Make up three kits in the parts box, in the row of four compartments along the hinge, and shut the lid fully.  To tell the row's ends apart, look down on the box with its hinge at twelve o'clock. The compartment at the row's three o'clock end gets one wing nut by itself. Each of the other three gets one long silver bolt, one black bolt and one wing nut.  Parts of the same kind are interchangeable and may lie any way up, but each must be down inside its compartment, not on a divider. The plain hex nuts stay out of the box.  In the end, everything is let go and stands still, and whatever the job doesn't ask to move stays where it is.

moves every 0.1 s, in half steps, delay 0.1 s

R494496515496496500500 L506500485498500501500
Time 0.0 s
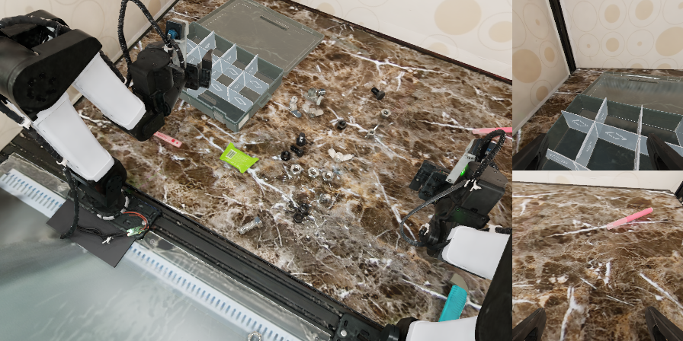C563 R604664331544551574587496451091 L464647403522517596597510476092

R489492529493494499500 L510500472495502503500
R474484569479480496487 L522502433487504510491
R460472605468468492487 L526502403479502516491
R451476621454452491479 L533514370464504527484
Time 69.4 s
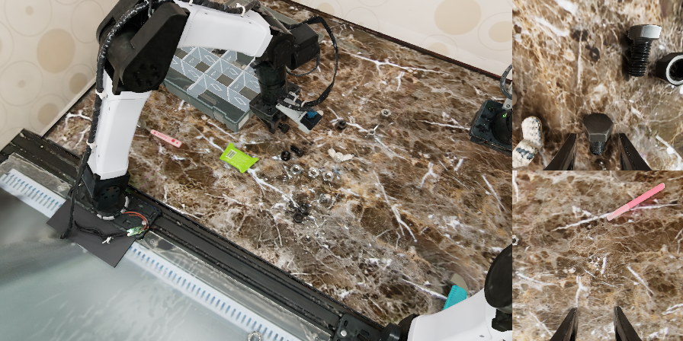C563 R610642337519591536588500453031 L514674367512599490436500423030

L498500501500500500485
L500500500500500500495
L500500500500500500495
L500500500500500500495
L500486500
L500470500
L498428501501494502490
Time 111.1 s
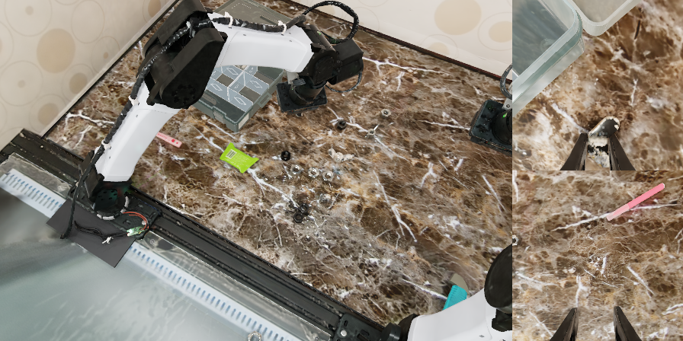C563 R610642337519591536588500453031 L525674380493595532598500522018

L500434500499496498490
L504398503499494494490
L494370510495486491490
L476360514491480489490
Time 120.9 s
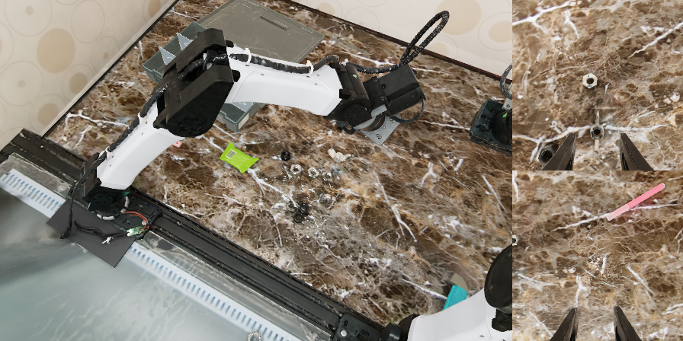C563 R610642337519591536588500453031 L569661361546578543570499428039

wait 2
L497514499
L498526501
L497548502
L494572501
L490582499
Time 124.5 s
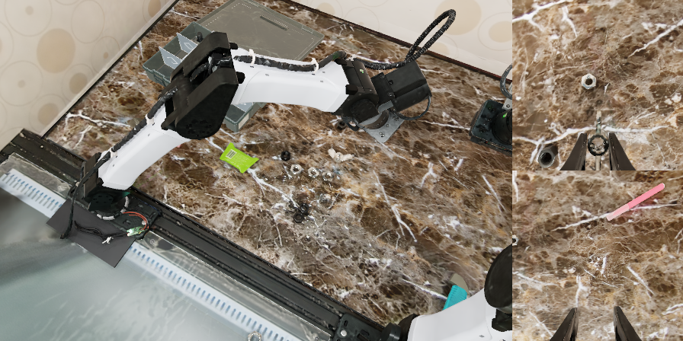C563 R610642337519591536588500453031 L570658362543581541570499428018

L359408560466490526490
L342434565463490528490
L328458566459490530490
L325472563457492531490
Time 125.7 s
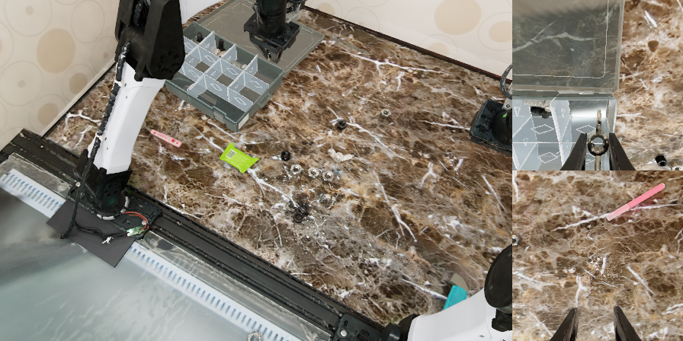C563 R610642337519591536588500453031 L510652399505600507583500444018

L468496483487504505490
L480490481490502503490
L484490479489500501490
L484490479490500503490
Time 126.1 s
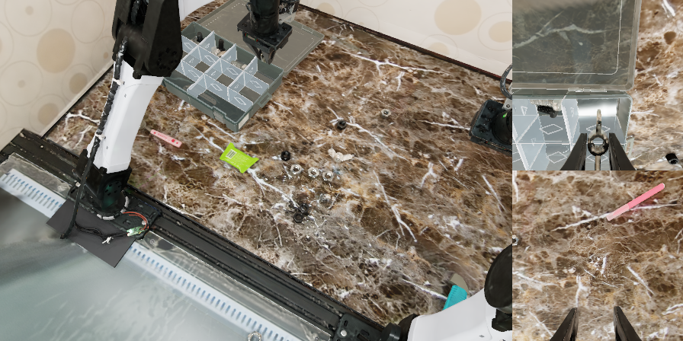C563 R610642337519591536588500453031 L507654400503600505582500442018

L482490480490500503490
L482490480490500503490
L484490484492498502490
L490490490
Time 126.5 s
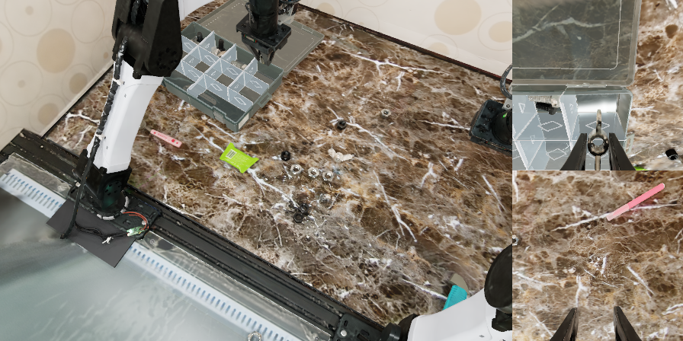C563 R610642337519591536588500453031 L506654398502600502582500442018

L494488494
L498488497
L500488500
L502488503
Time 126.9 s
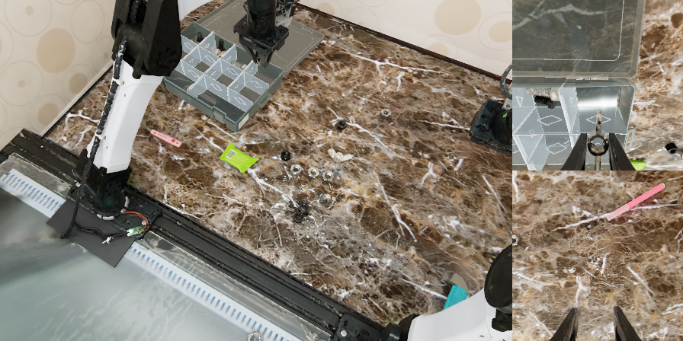C563 R610642337519591536588500453031 L504654397501600499582499442018

L502490503
L502490503
L502492503
L501496502
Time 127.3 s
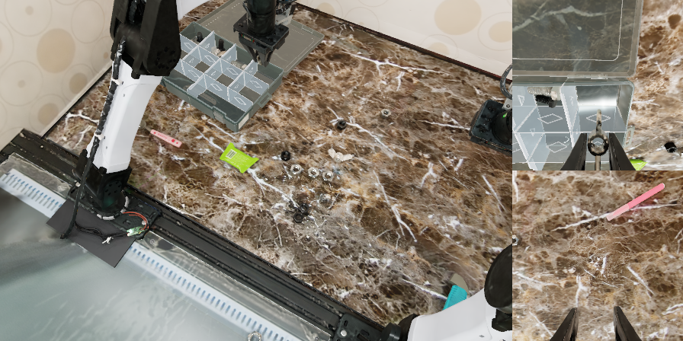C563 R610642337519591536588500453031 L505653397501600500582499442018

hold
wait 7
L503518501
L503534501
L501560502
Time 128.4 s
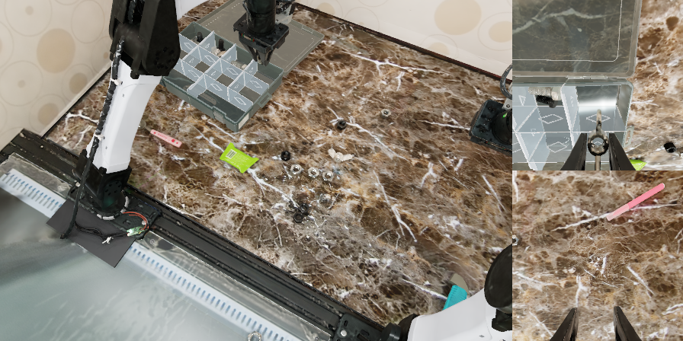C563 R610642337519591536588500453031 L505654397502600500582499442018

L505574504
L508568507
L511556512506500494490
L511540512506500494490
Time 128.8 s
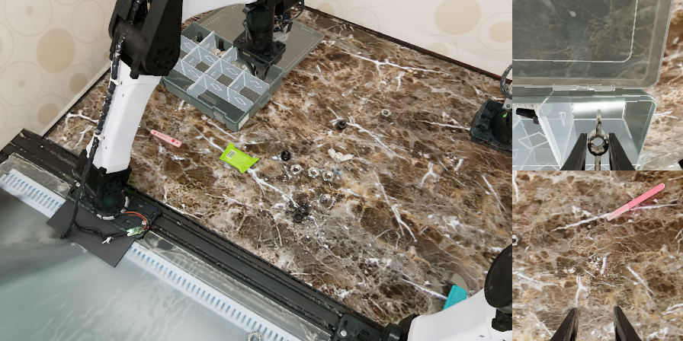C563 R610642337519591536588500453031 L503664396500600498582499443018

L510530510
L509516509
L506510506
L503510501
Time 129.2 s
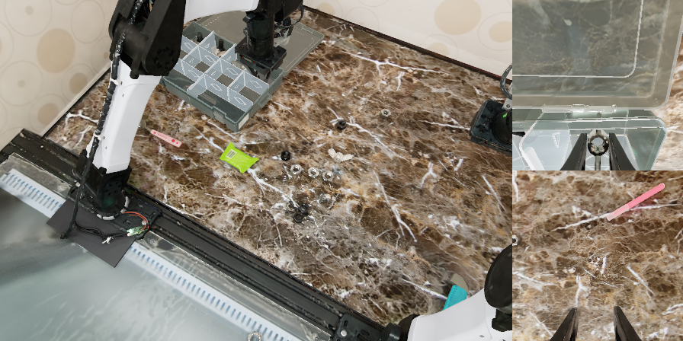C563 R610642337519591536588500453031 L505668397502600501582499443018

L500510500
L499510498
L498510497
L498510497
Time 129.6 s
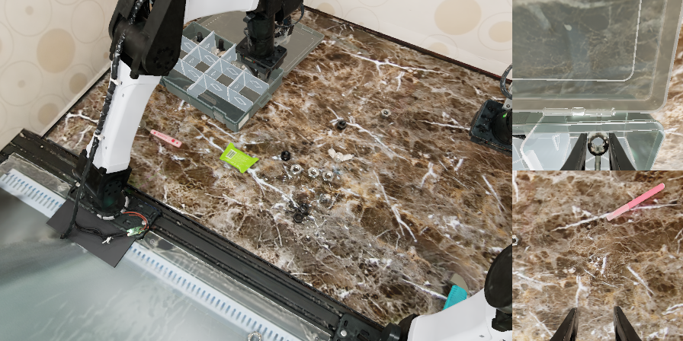C563 R610642337519591536588500453031 L505668397503600501582498443018

L499508498
L500504500
L500504500
L500504500
L500504500
L500504500
L500504500
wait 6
L500502500498500501514
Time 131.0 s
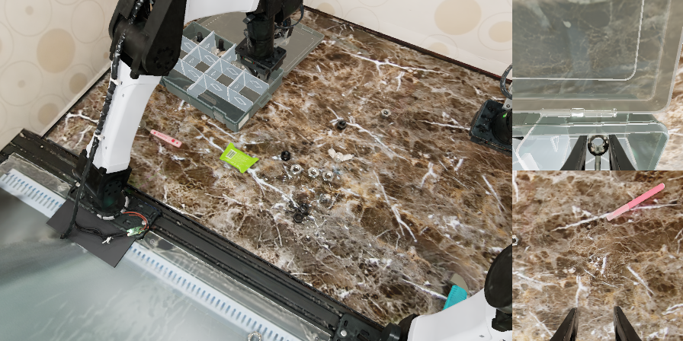C563 R610642337519591536588500453031 L505669397502600501582498443018

L500502500500500500507
hold
hold
hold
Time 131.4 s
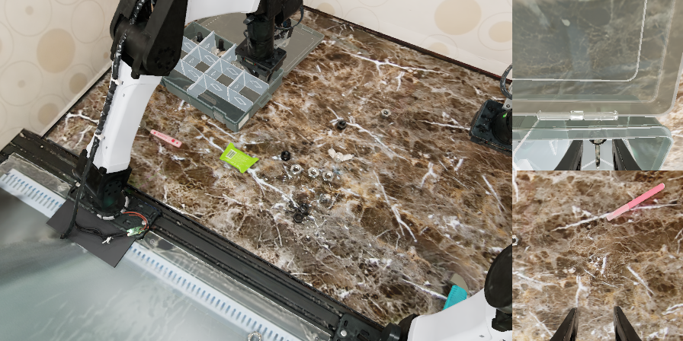C563 R610642337519591536588500453031 L505669397502600500582499443025

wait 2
L500484500
L500470500
L500432500
L500400500
L510388481497514499500
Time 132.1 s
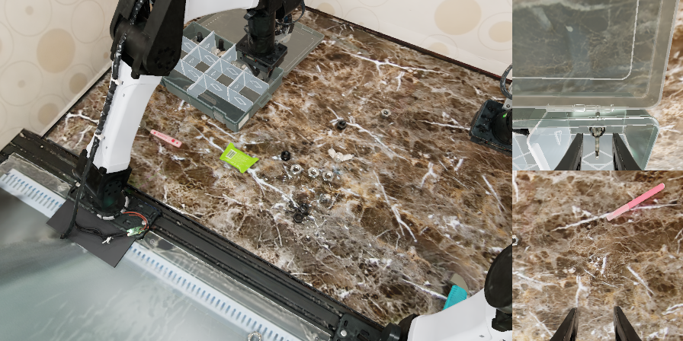C563 R610642337519591536588500453031 L506664398503600502582498442025

L513394458497526502500
L534426417493548504507
L557450384491566505507
L581476361492584502510
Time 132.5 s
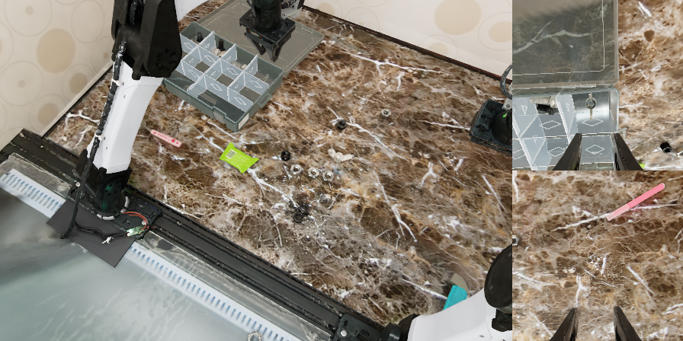C563 R610642337519591536588500453031 L510649396506600504575498434029

L591488360496592497506
L590508370499596494509
L587520381502598492506
L590536386505598488500
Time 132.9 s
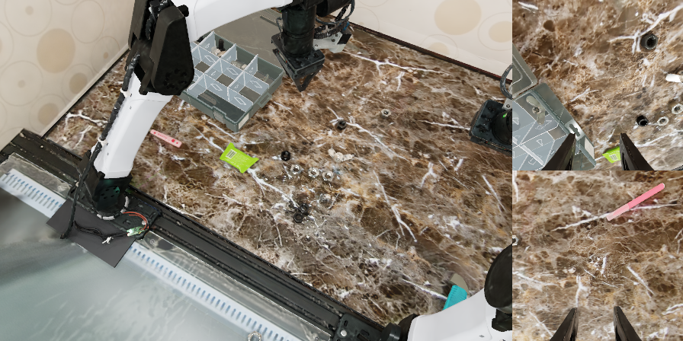C563 R610642337519591536588500453031 L525647374508600499539496408041

L593548387507598487500
L590556395507586487500
L588558403505576488500
L574554422504558491500
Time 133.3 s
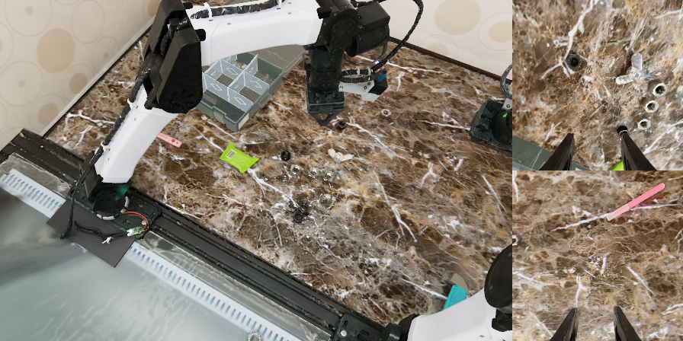C563 R610642337519591536588500453031 L538653357512599497495498400042

L561544436504546491500
L548524455504532491500
L540508469503522489500
L528502480502514492500
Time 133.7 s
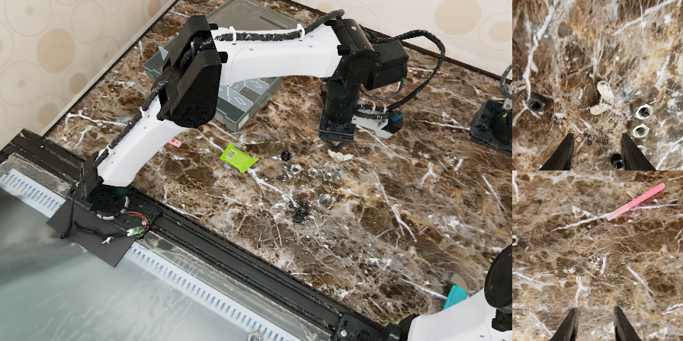C563 R610642337519591536588500453031 L545661348512599496475499403042

L521500488501510493500
L517500489500508496500
L515500490500508496500
L514500488500508496500
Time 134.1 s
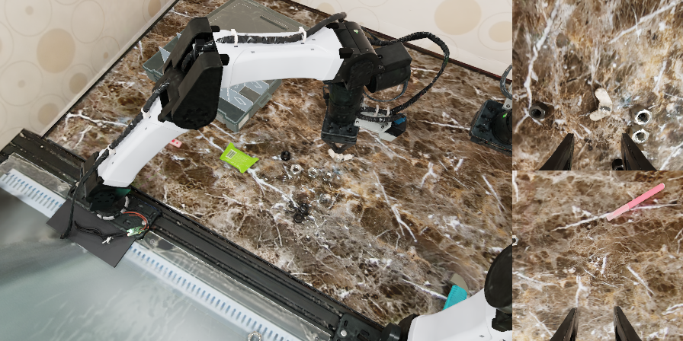C563 R610642337519591536588500453031 L546661347514599496473500404042

L511500487499508498500
L509500488499506498500
L508500489
L501500493
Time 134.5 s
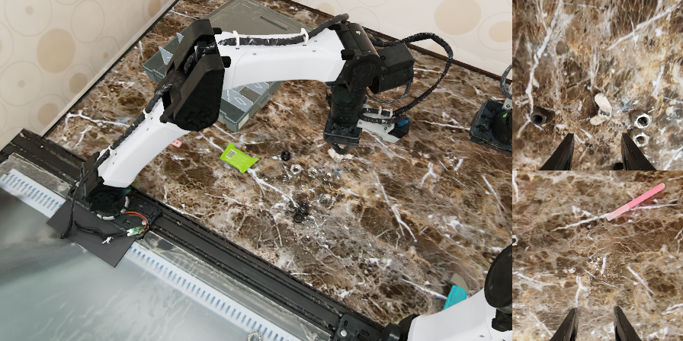C563 R610642337519591536588500453031 L548661346515599496470501405042

hold
hold
hold
L498512501500506500500
L498526501500512500500
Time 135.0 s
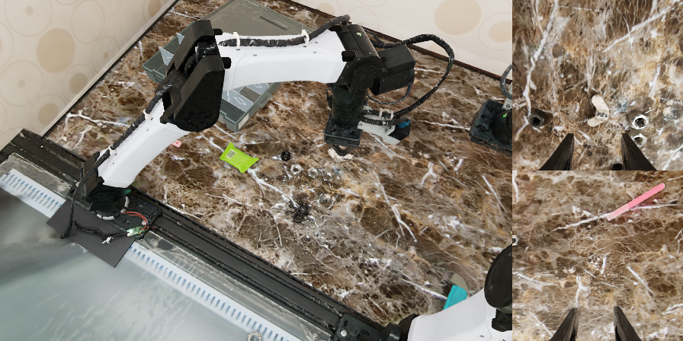C563 R610642337519591536588500453031 L548661345515599495469500405042

L498548501500520500500
L496566500501526502500
L497568502501520502500
L500560504500514500500
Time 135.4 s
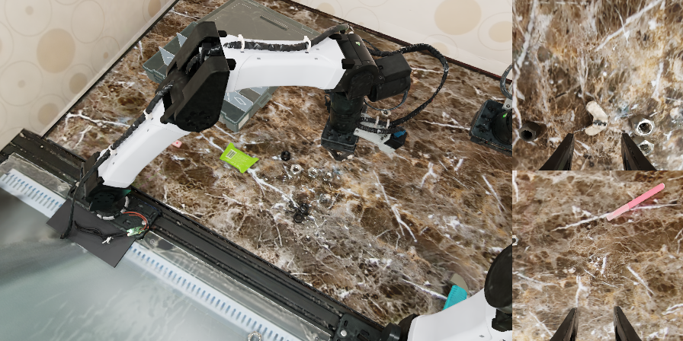C563 R610642337519591536588500453031 L548667345514599494460500408042

L500544504499506498500
L500530504
L500520504
L498512505
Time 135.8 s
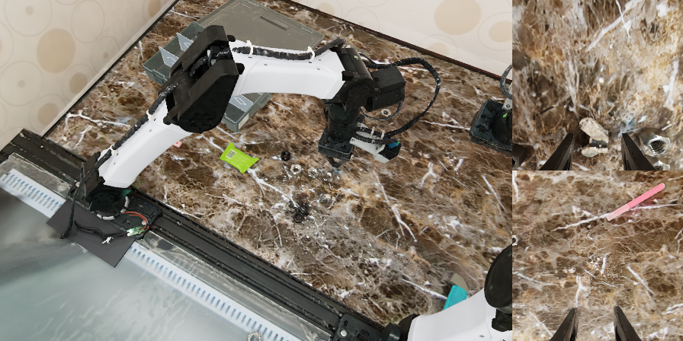C563 R610642337519591536588500453031 L548672344514599493456500410042

L496510505
L493512504
L493512504
L491512505
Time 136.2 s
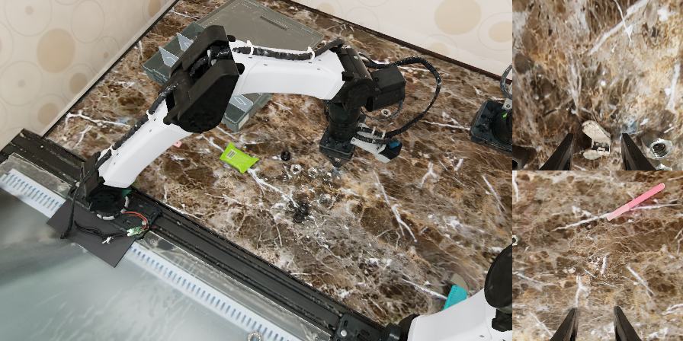C563 R610642337519591536588500453031 L549673344515599493456501410042

L493510504
L493506504
L498502505
L497500504
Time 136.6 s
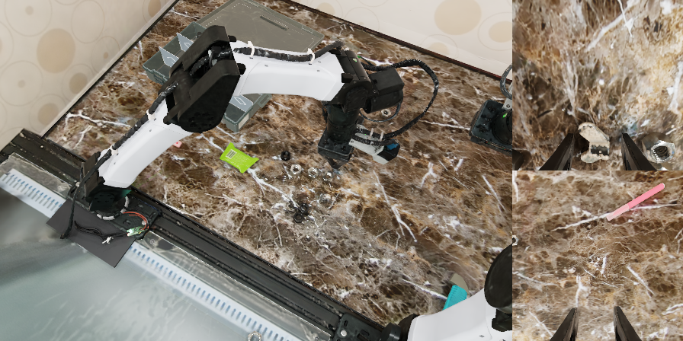C563 R610642337519591536588500453031 L548674344514599493456500410042

hold
hold
hold
hold
L500498500500500500466
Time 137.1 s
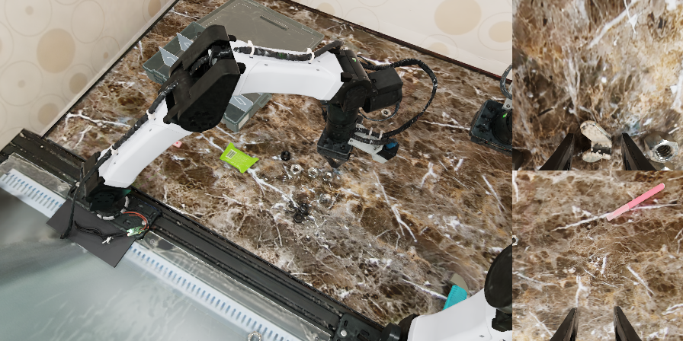C563 R610642337519591536588500453031 L548674345514599493456500410042

L500498500500500500466
L500498500500500500482
L500498500500500500490
L500498500500500500490
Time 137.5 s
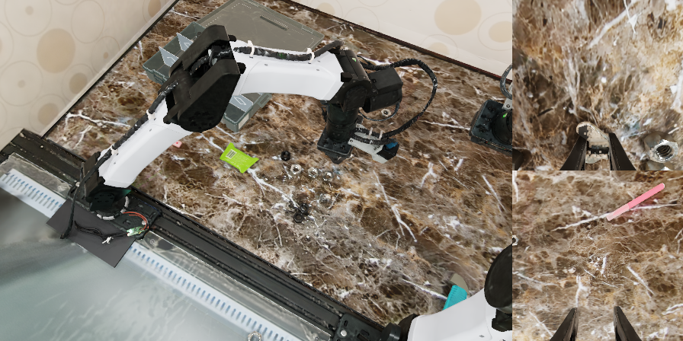C563 R610642337519591536588500453031 L548674345514599493456500410019

L500498500500500500490
L500486500
L500472500
L498432501
L500394504502502499490
L486370517503502501490
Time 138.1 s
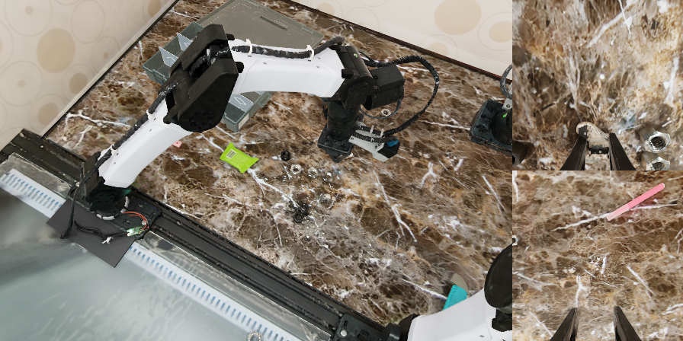C563 R610642337519591536588500453031 L548670345514599493456500410019

L465368528503504505490
L429398553502504512490
L404422574503506519490
L379458595504508520490
